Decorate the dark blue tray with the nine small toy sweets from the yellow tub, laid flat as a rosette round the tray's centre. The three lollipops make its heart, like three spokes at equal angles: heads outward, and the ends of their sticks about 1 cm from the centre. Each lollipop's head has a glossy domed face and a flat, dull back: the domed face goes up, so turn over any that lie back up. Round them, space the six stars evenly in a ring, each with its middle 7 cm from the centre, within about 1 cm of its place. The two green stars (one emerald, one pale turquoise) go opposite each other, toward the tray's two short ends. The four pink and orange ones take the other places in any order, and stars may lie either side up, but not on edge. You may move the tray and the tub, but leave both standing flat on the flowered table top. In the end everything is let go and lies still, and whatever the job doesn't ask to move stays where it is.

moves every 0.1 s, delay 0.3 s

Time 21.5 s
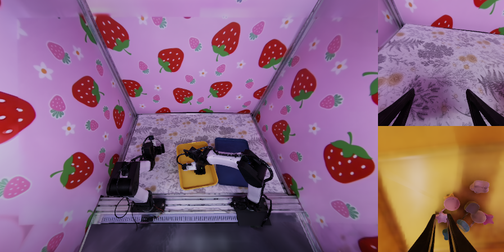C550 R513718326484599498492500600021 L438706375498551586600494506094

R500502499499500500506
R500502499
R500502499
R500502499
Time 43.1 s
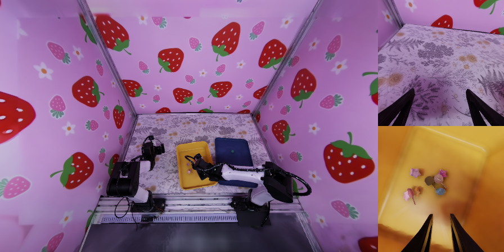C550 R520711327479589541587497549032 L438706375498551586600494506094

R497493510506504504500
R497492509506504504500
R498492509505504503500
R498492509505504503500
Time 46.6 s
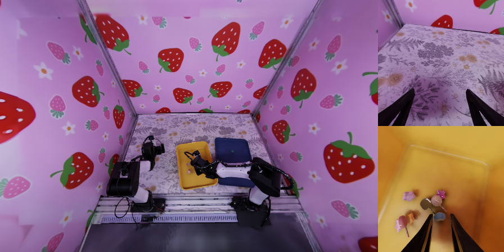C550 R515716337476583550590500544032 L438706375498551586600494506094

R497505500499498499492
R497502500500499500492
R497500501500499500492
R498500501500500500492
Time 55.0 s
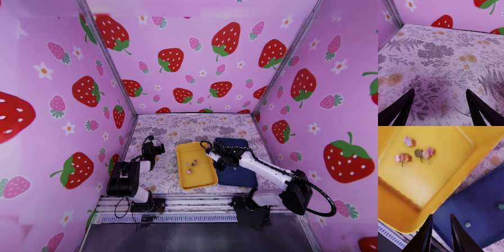C550 R540696328480596517562499579032 L438706375498551586600494506094

R422512521510487520500
R433511521510488519500
R448504519509491516500
R458501516507493513500
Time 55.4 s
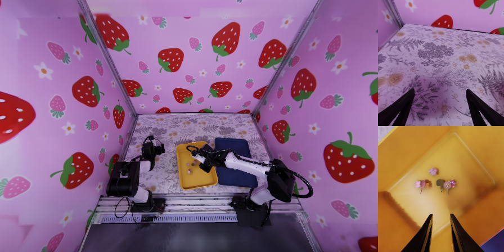C550 R518704331466592519550500587032 L438706375498551586600494506094

R468497510505495510500
R474495508504496509500
R478490506504497508500
R481488505504497507500
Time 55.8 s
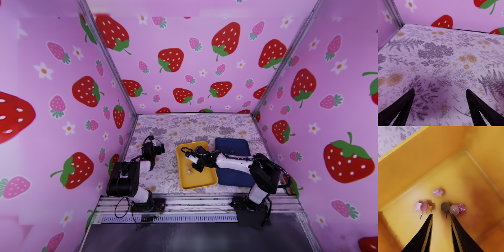C550 R507712335458588520544501590032 L438706375498551586600494506094

R484488504503497506500
R485489503503497505500
R486490503502497505500
R486490503502497505500
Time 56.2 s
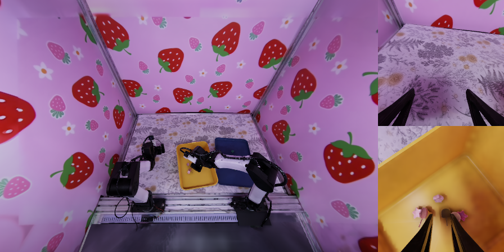C550 R505712336455587521544500590032 L438706375498551586600494506094

R488491503502498505500
R491493502502498503500
R496497500
R498499500
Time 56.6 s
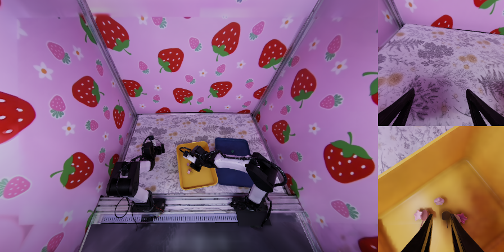C550 R503711336453586522543500590032 L438706375498551586600494506094

hold
hold
hold
hold
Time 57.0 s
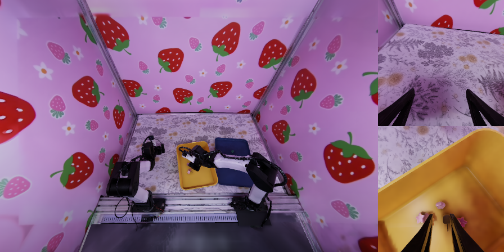C550 R501710337451584522541500591032 L438706375498551586600494506094

hold
R497505501499497500500
R494510501499495500500
R494510501500495500500
R496506502500497500500
R498501502
R498499503
R497502503
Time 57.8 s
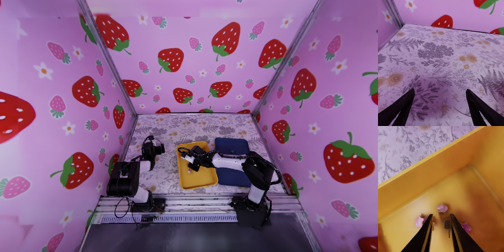C550 R500713337451585519537501593032 L438706375498551586600494506094

R496506504
R495508504
R495508503
R495507503
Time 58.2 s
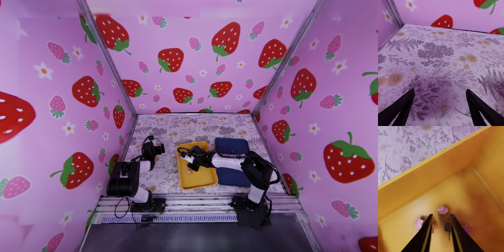C550 R499713337450585519536500593032 L438706375498551586600494506094

R494505503
R494504503
R495503502
R497502501
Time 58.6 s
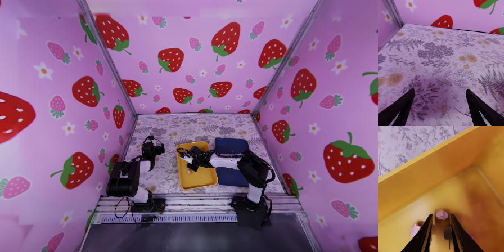C550 R498716338451585519536501593032 L438706375498551586600494506094

hold
R499500501500500501495
R500500500500500501495
R500500500500500500492
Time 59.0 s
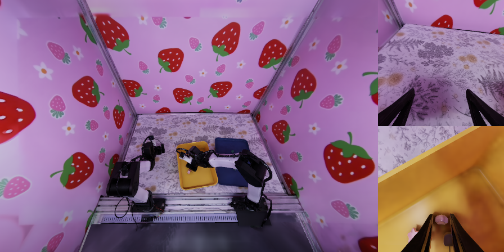C550 R497718338450585519536500593032 L438706375498551586600494506094

R500501500500500500492
R501501499500501500492
R501501499500500500492
R501501499499500500492
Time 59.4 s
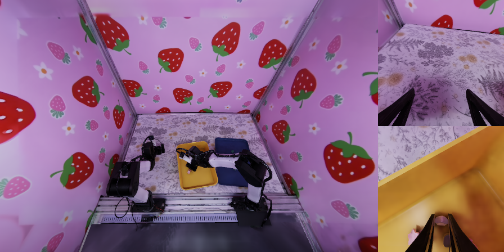C550 R496717339449584519536500593024 L438706375498551586600494506094

R502502499499500499495
R502502499499500499495
R502502499499501499506
R502502499
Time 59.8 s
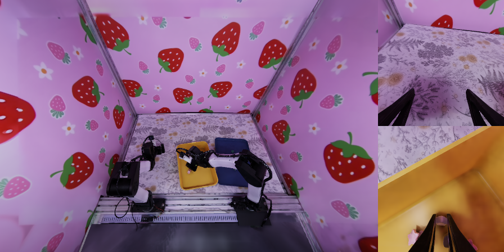C550 R496717339449584520536500593021 L438706375498551586600494506094

R502502499
R502501499
R502501499
R501501499
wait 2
R501491500500500500507
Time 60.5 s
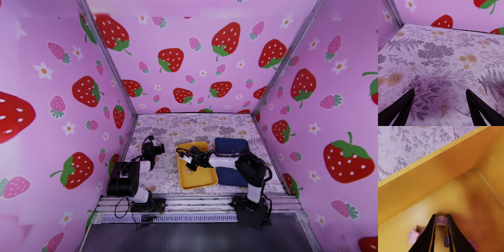C550 R496717339449584519536500593021 L438706375498551586600494506094

R501482500
R503457500
R505432501
R522420506502501501500
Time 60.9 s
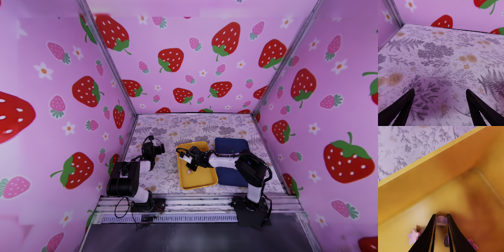C550 R496717338450584519537501593021 L438706375498551586600494506094

R541421510501503499500
R566451510498505494500
R581479510496506490500
R586496507494505487500
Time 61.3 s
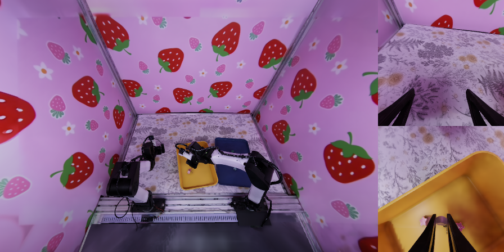C550 R498702339450585519537501593021 L438706375498551586600494506094

R586502502493504487500
R584500502493504488500
R583498502493504488500
R582497501493504488500
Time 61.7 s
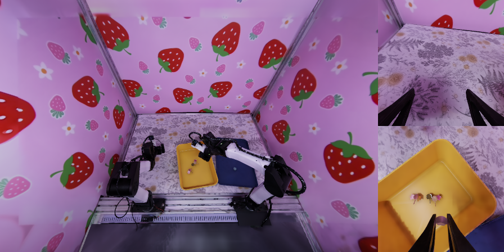C550 R521693345460589521548501588021 L438706375498551586600494506094

R581497501492503488500
R580496501492503489500
R580493504493503489500
R579497506493503489500
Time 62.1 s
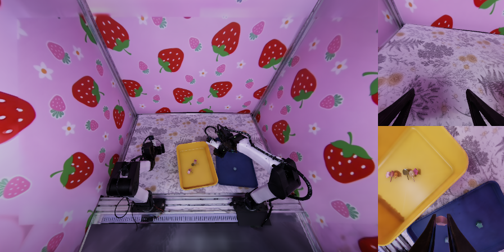C550 R547694349473595517557502582021 L438706375498551586600494506094

R578504505492502488500
R575520504491502488500
R572530503490501489500
R555536502492501490500
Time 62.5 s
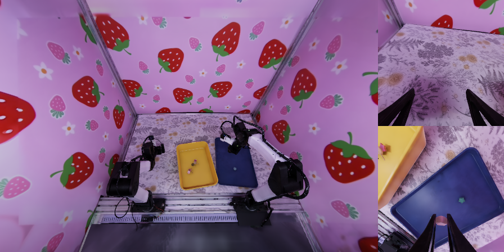C550 R573693354483598513566502575021 L438706375498551586600494506094

R541539502493501491500
R524536502497499493500
R515534500498498495500
R510528499500498497500
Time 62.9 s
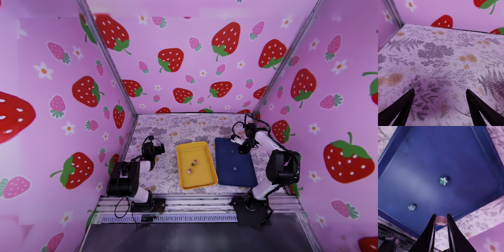C550 R593703355493600502572503570021 L438706375498551586600494506094

R509522501501499497500
R507516501
R507512500
R506508498
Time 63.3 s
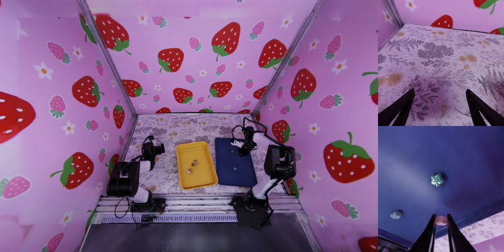C550 R596713355497600499571503570021 L438706375498551586600494506094

R505506496
R505504495
R505504494
R505504494
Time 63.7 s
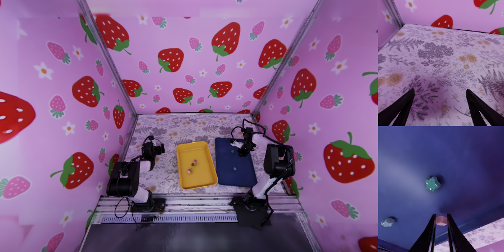C550 R597716357498600501571501570021 L438706375498551586600494506094

R505503494
R504503494
R503502496
R501501498
